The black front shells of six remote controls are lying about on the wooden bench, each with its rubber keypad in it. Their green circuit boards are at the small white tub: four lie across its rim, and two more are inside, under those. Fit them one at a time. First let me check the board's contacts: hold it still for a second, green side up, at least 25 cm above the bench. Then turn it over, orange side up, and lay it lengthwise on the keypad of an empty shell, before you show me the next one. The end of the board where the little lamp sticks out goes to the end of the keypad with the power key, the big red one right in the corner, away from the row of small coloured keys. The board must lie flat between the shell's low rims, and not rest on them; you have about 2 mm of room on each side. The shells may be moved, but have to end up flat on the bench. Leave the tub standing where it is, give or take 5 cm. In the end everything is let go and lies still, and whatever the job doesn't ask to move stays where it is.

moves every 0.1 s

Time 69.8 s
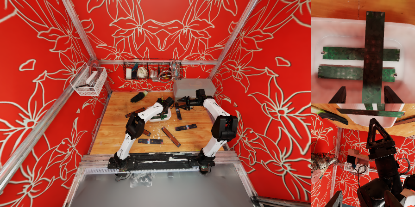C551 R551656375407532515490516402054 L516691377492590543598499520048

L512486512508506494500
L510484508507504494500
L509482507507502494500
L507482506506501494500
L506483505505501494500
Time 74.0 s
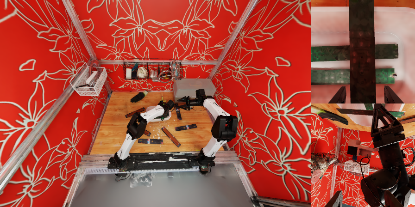C551 R551656375407532515490516402054 L519698376494590543599499514048

L501497501
L500498501
hold
hold
hold
hold
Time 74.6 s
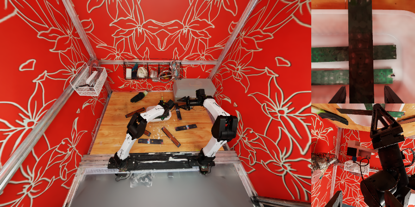C551 R551656375407532515490516402054 L520697376495590544599499514048

L499500499500500500470
L499500499500500500470
L500500499500500500482
L500500500500500500489
L499500500500500500489
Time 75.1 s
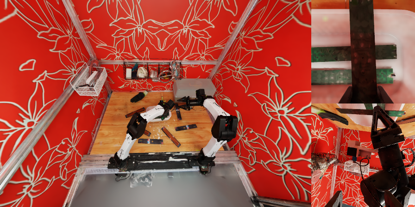C551 R551656375407532515490516402054 L520697376495590543599499514030

L499500500500500500489
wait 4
R496499495504499500500 L499490499
R493498490508498499500 L499479499
R488497480518497499500 L492456494500502500490
R484492471526497499500 L486434491501504500490
R478485465535496499500 L477421483502508499490
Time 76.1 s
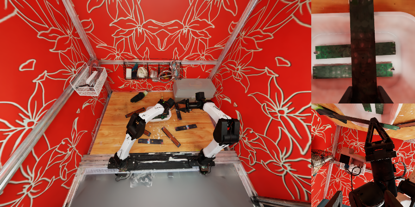C551 R548658369406531516492528404054 L518690374494591541599501511030

R476480469540496499500 L471410478503510498490
R474481472543497499500 L467409474503512498490
R473483474544498499500 L465417471502513500490
R468484476543499499500 L468428471500513501490
R465481479542499500500 L470436472499512502490
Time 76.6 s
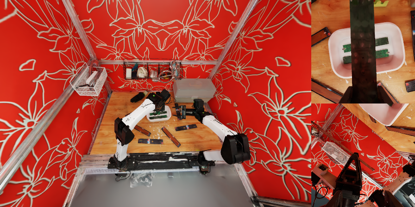C551 R536655354405524520501566425054 L508659365503589545600499497030

R470482490532501500500 L476450479499509501490
R478485498523503501500 L481462483499507501490
R489488505516505501500 L487478488499504501490
R496492504511505501500 L492486493
R499495503507504500500 L495490496
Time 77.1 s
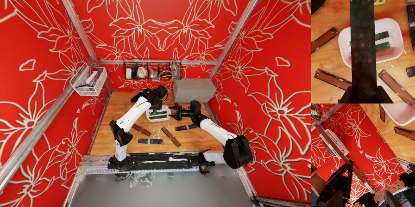C551 R529652353405519524502580440054 L503649361504590542599501489030

R500496501505503500500 L497490499
R500497499505503500500 L498489500
R500496499505502500500 L498489501502500498490
R500496498504502501500 L498490501502500498490
R500495499504501501500 L498493501
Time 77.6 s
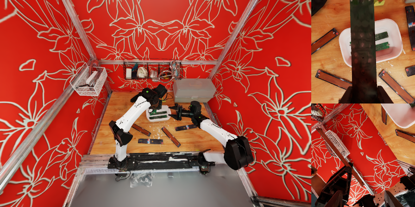C551 R529652353405519526500582443054 L502647361505590543599500489030

R500497499 L499497500
L499497499
L500497499
L500497499
L500498500
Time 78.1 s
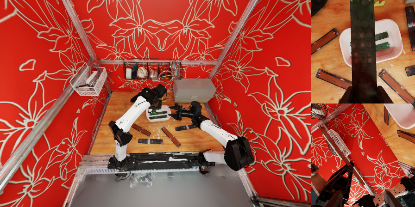C551 R529651353405518527500583445054 L502647361505590543599500489030

hold
hold
hold
hold
hold
hold
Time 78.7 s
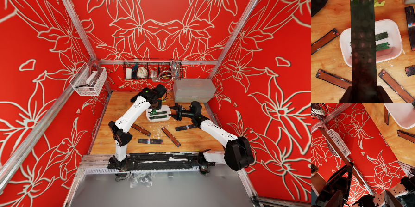C551 R529651353405518527500583445054 L502647361505590543599500489030

hold
hold
hold
hold
hold
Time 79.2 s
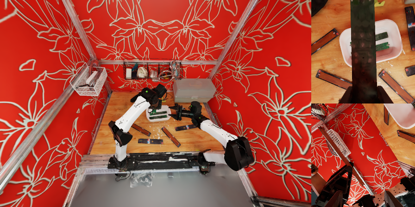C551 R529651353405518527500583445054 L502647361505590543599500489030

hold
hold
hold
L502500498498498493490
L505500495496496487490
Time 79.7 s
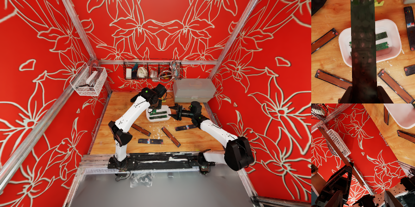C551 R529651353405518527500583444054 L502647360507590543599497489030

L510500490491491473490
R499500500 L515501485486487462490
L522502483482485453490
L529500483481485448490
L535497485481485445490
